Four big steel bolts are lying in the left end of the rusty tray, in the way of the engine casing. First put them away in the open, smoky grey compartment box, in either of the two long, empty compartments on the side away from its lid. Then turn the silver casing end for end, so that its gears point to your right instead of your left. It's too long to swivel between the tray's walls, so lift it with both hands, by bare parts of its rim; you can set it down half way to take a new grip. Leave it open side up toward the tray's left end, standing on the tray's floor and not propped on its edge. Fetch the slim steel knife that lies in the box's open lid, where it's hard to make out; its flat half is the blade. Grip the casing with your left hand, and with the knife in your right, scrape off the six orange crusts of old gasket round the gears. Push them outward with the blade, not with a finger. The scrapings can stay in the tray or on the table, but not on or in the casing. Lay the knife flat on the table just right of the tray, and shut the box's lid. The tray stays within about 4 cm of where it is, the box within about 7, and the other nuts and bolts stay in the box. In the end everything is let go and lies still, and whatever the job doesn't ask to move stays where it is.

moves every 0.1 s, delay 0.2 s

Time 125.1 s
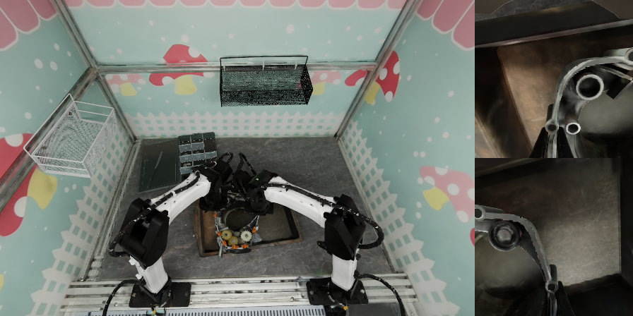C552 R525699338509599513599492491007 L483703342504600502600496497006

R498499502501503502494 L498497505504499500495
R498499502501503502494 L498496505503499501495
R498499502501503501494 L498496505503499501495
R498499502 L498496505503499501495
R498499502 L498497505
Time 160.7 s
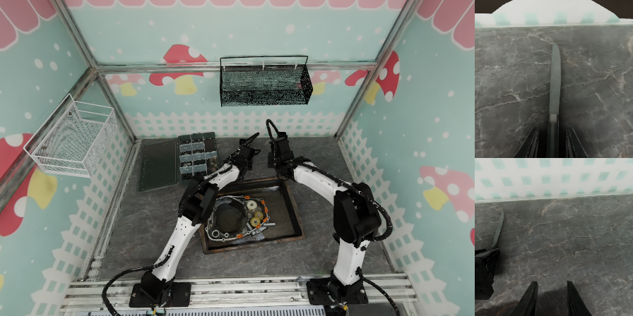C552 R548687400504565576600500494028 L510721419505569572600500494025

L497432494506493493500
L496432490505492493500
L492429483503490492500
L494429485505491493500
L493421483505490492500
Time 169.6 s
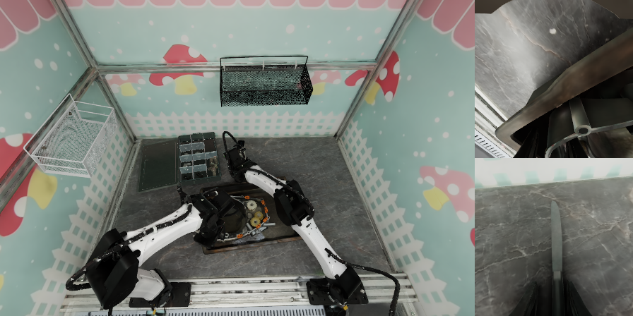C552 R508719419507561579600500491028 L481704312505600497544501590025

R502505499
R501505498
R501505498
R500505498
R501505498
R502505498498500499472 L500500501500501500474
R504505498499500499472 L501499501500500500474
R505505498498500498489 L500499501500500500491
R504506497498500498490 L500500500500500501492
R504506496497500498490 L500499500500500500492
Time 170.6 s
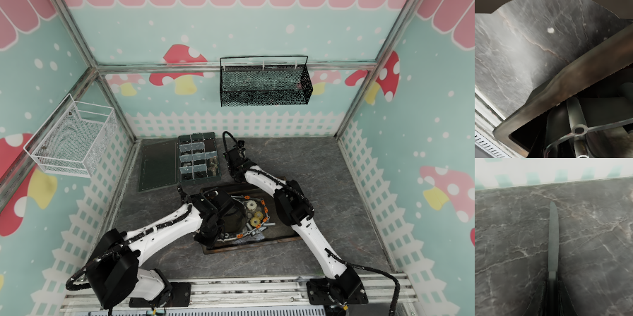C552 R508719420506560580600502491011 L482704313505600497545500590008

R504506496497500498490 L500499500500500500492
R504506496497500498490
R504506496497500498490
R504506496497500498490
R504505496497500498490
R504506496497500498490
R504506496497500498490
R503505496497500498490
R504505496497500498490
R504505496497500498490
R502481498501500501490
R500457501504500503490
R501436496506500505490
R500416493509500507490
R497418497511500509490
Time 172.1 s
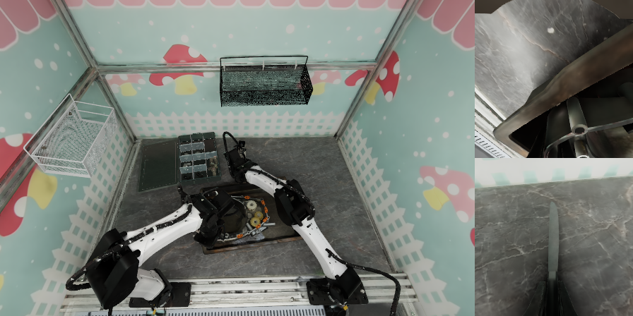C552 R509719418508562578600499490011 L482704313505600497545500589008

R491421507514500511490
R486428515516500512490
R492420499515501511490
R492421499515501511490
R491419504517501512490
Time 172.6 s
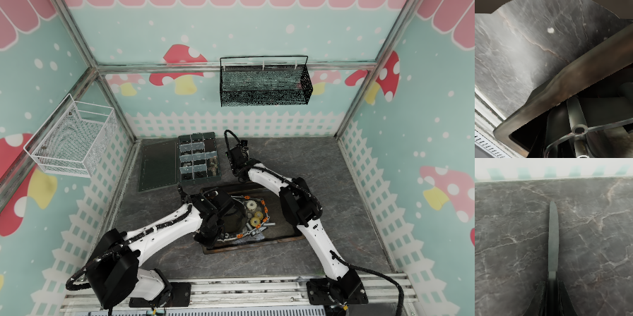C552 R513714413510566575599495491011 L482704313505600497545500589008

R484418516520501514490
R483428517519501513490
R489418500517501512490
R489419500517501512490
R489422502517501512490
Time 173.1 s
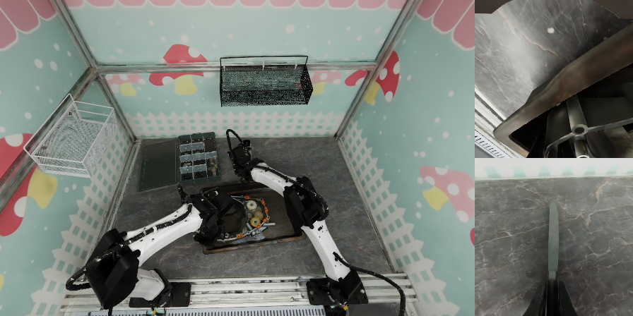C552 R516710409511567573599494491011 L482704313505600497545500589008

R493422492516502511490
R502427475513503508490
R506430465512503507490
R499431480514503509490
R499436484514503509490
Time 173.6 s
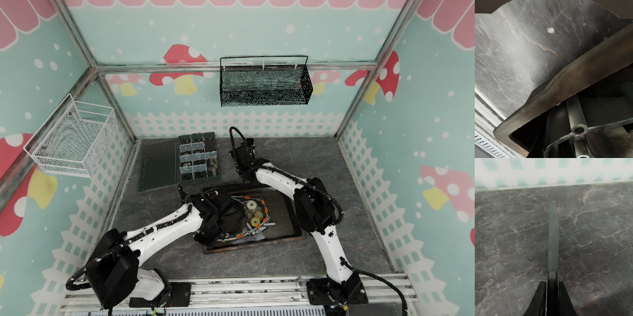C552 R518698400509566574599497490011 L482704313505600497545500589008

R503446481512504508490
R503457483510504507490
R502455479511503507490
R502453477512503508490
R506455469511504507490
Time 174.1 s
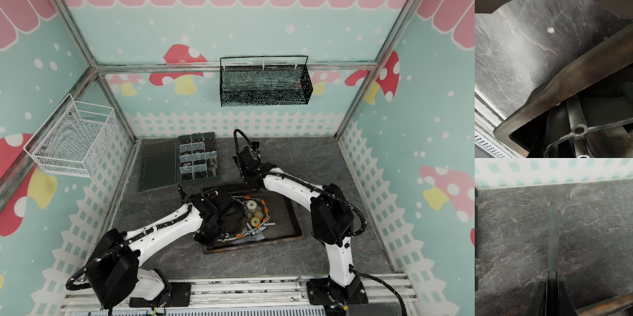C552 R522690388510566575599498489011 L482704313505600497545500589008

R501455480512504508490
R501457480512504508490
R504461476511504507490
R508465468510504506490
R504463478510504507490
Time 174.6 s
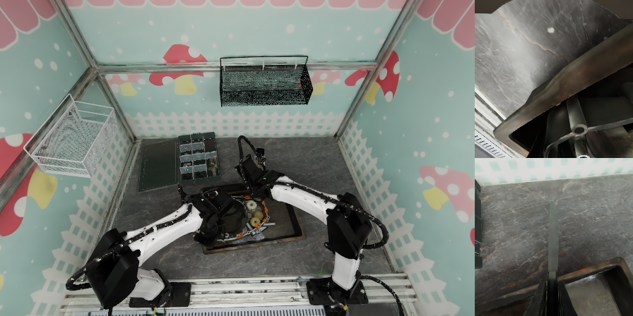C552 R526686375510566575599498488011 L482704313505600497545500589008

R504463479511504508490
R505465476510505507490
R508469467509504506490
R504468477509504507490
R505468477509504507490
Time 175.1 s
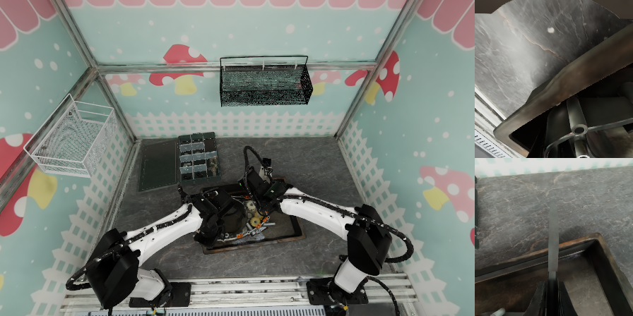C552 R530683361511566574599497487011 L482704313505600497545500589008

R506471474509505506490
R507473465508504505490
R505474475508504506490
R502474475508505506490
R498477472508506506490
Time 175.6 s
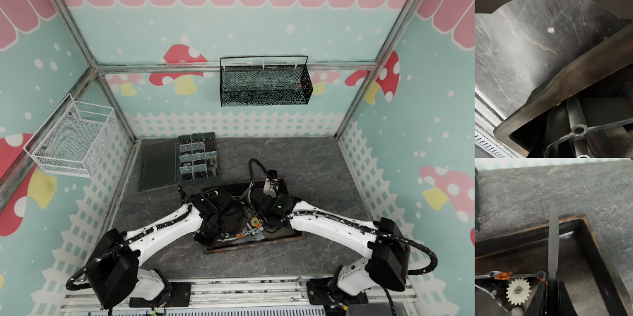C552 R533680346511566574599498487011 L482704313505600497545500589008

R495479463507505505490
R497479474507505506490
R494478477507506506490
R487478476508507507490
R478478470508506507490
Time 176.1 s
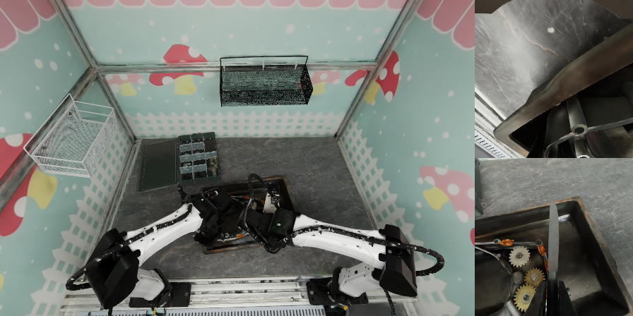C552 R533680332513567573599496486011 L482704313505600497545500589008

R480481480507505506490
R480485482507506505490
R478486481506506505490
R469486475506504505490
R475487481506503505490
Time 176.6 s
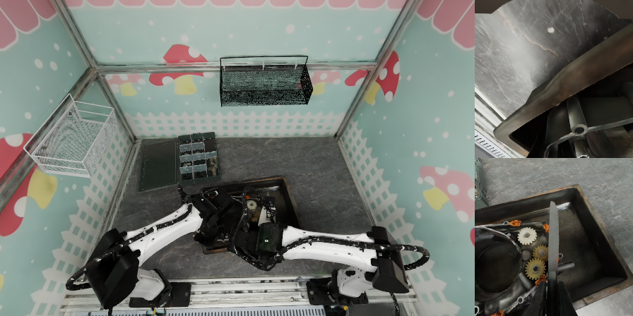C552 R527679320515566573598497482011 L482704313505600497545500589008

R480496485506504505490
R483503489505504505490
R479508488505503505490
R480503491505501505490
R483502495505501506490
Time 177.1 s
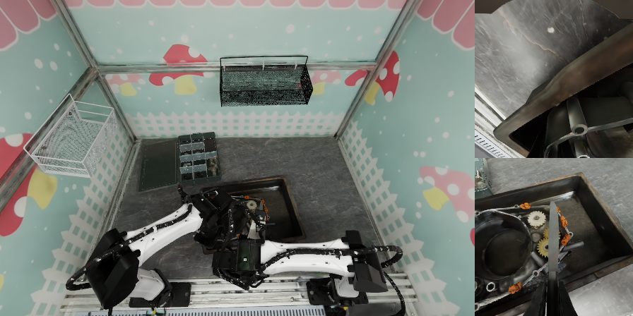C552 R520682312517566574598497480011 L482704313505600497545500589008

R486501499504501507490
R486503500504500506490
R486505500504500506490
R487506499504499505490
R487505499503499504490
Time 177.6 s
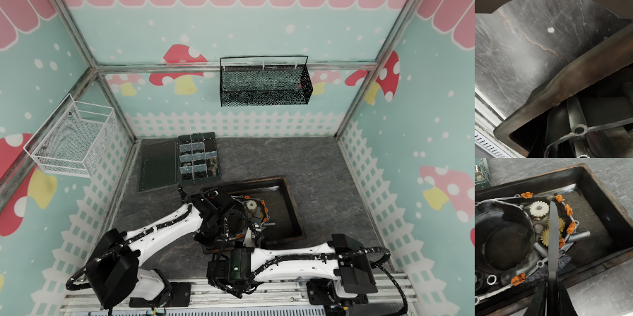C552 R517687309518565574598498478011 L482704313505600497545500589008

R487504500503499505490
R487503500503499505490
R488503499503499505490
R488501499503499504490
R489499500503499504490
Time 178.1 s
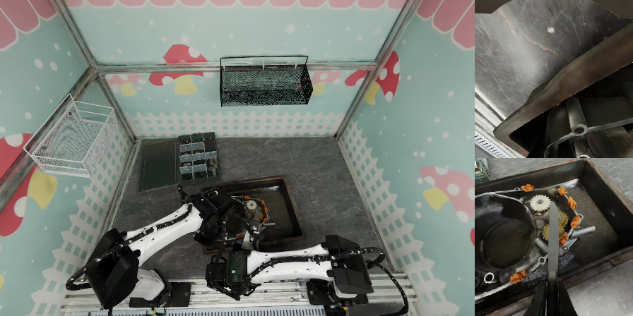C552 R517690309518565574597499478011 L482704313505600497545500589008

R490497500503499504490
R490496501503499504490
R491495501503499504490
R491496501503499504490
R492495501503499504490
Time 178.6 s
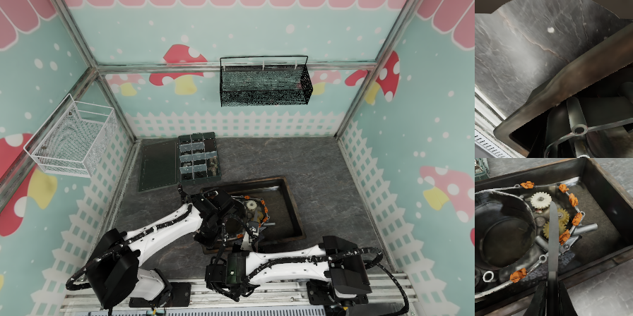C552 R516691308518565574597499478011 L482704313505600497545500589008

R493495501503499503490
R495495502503500502490
R496495502
R497496502
R499497501
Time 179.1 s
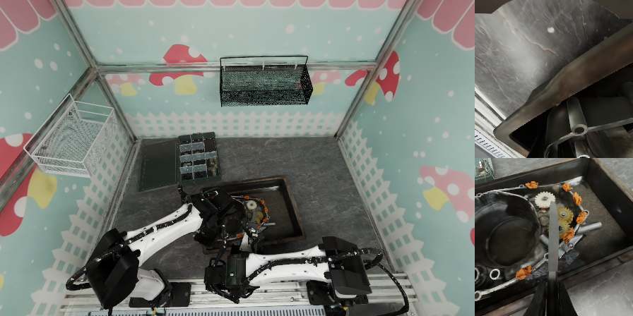C552 R514691308515564575598502478011 L482704313505600497545500589008

hold
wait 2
R500507500498499500490
R499515500497499500490
R499520500
R501525499
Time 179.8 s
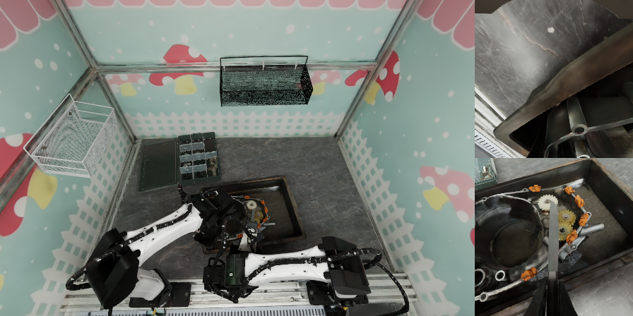C552 R513691308514563576598505478011 L482704313505600497545500589008

R505521498497500499490
R509516496
R522510491
R533507485
R533503483497500501490
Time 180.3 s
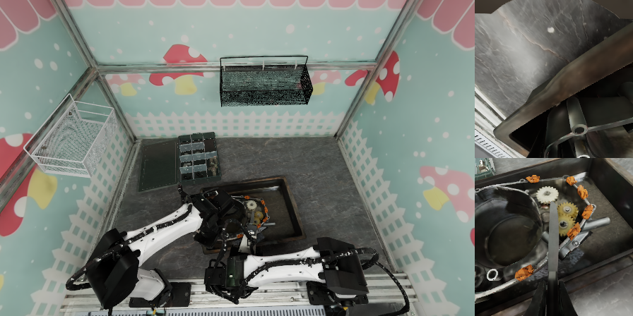C552 R514696308514563576598503479011 L482704313505600497545500589008

R538502481496501501490
R549503481495503498490
R550505483495504496490
R537482486495503498490
R526461490496503499490
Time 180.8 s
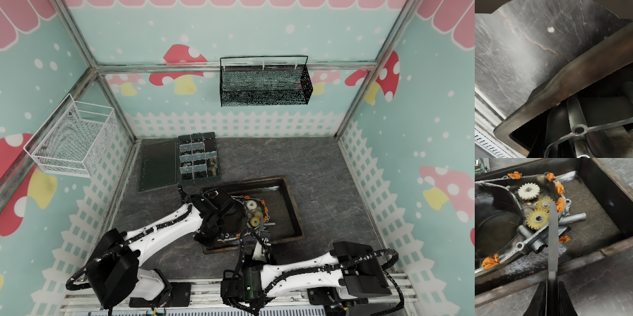C552 R525696303511562578598505482011 L482704313505600497545500589008

R520457500496494498490
R516462509496486498490
R516477519497479495490
R513489526498474493490
R505497530500471494490
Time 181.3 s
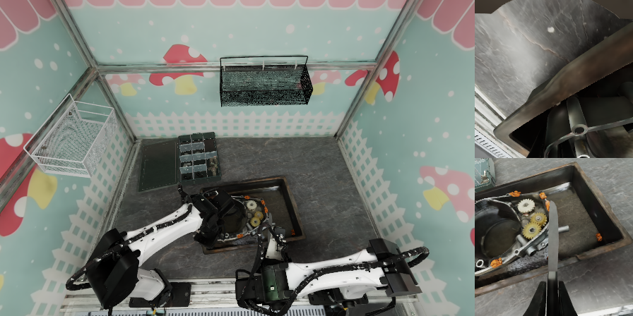C552 R531683303504564576599509487011 L482704313505600497545500589008

R497498531500468496490
R491500529500466498490
R485500527499464500490
R480506521499462501490
R476508516499462503490
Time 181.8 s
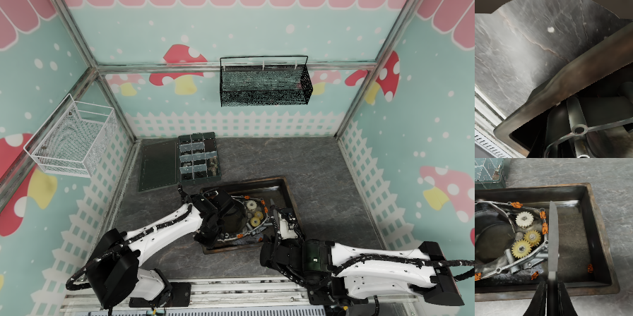C552 R540681316489565575599501514011 L482704313505600497545500589008

R473506507500468505490
R472504501501475507490
R472501498502482508490
R477502499502488509490
R480501500502492509490
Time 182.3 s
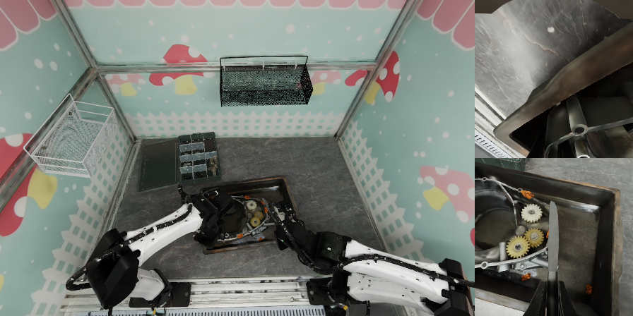C552 R540687322473569567591497541011 L482704313505600497545500589008

R482501501501494510490
R483502501501495510490
R484503501501495509490
R484501500501495509490
R484498501501495509490
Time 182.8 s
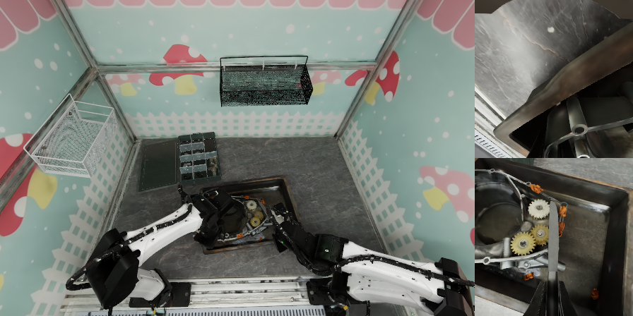C552 R539690321470569566589497545011 L482704313505600497545500589008

R484495501501495509490
R485494501501495509490
R486495500501495509490
R486495500501496509490
R487494501501496508490
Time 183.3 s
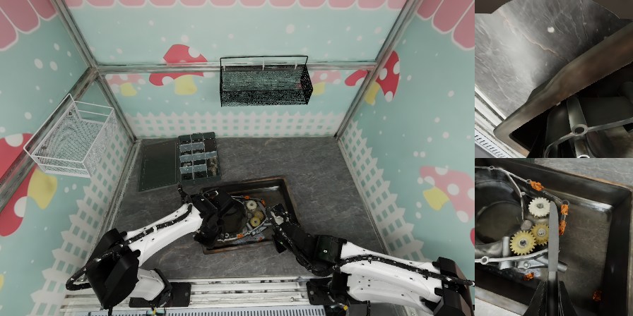C552 R538691321469569565589497546011 L482704313505600497545500589008

R489491502502498507490
R492491502502499506490
R495494501501499504490
R498497501
hold
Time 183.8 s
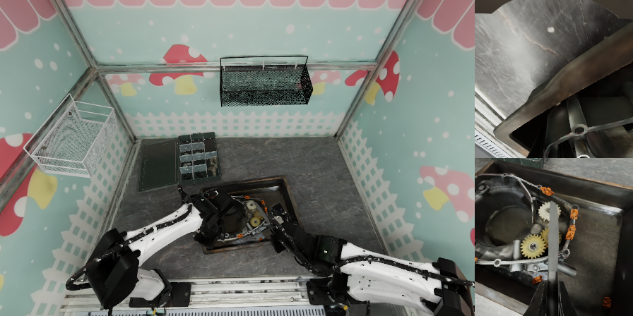C552 R535690321462567564587503549011 L482704313505600497545500589008

hold
hold
R501502500
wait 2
R502509499502503500490
R503518499504505501490
R503521500504505501490
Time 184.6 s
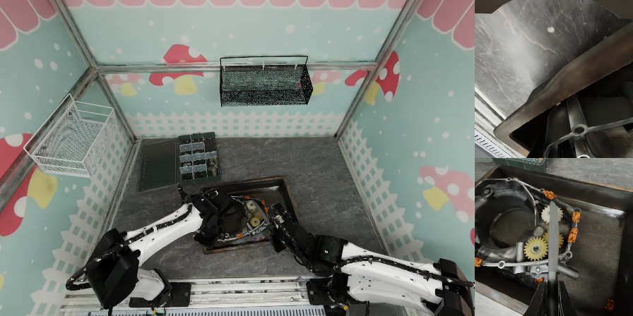C552 R535690321461566564587504549011 L482704313505600497545500589008

R500517502503504502490
R501505505503504503490
R506503504502503502490
R518503505
R528503506
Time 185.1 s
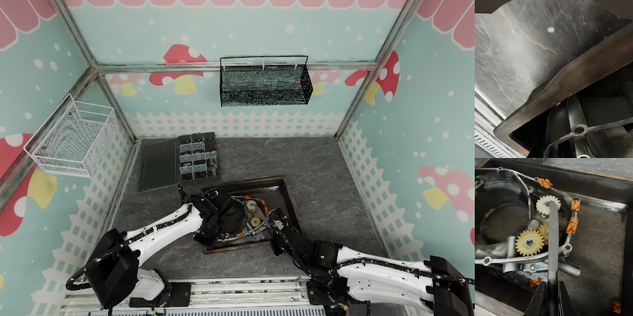C552 R535696321461563567588504547011 L482704313505600497545500589008

R535502506
R537503505499500497490
R536485506499503494490
R526469499497500493490
R508460497497488494490
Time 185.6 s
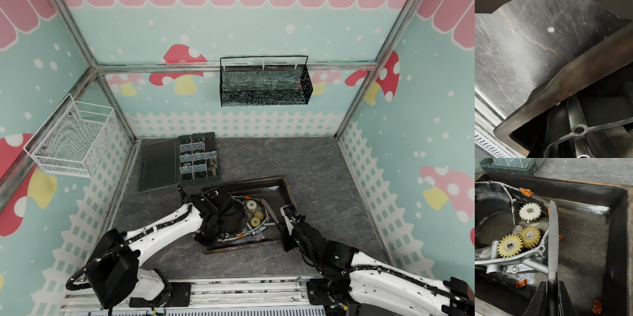C552 R546694325461560570589508544011 L482704313505600497545500589008

R499456500498480497490
R497468502497474496490
R490476499497469496490
R483480502497465497490
R478482506498463498490
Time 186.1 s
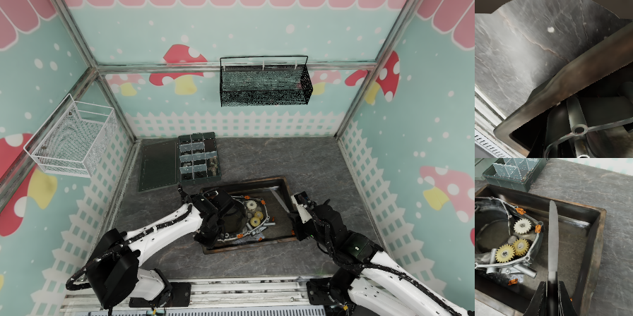C552 R552680329457561566585504552011 L482704313505600497545500589008

R476484511499463500490
R474486514500462501490
R474487516500463502490
R475486517501463503490
R476486517501464504490
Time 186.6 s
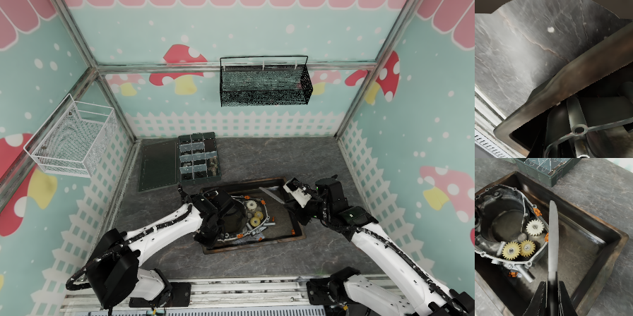C552 R548678338441567545563504578011 L482704313505600497545500589008

R477488516500464504490
R479491512499465504490
R481495509498465504490
R485503500497466504490
R488510494496467504490
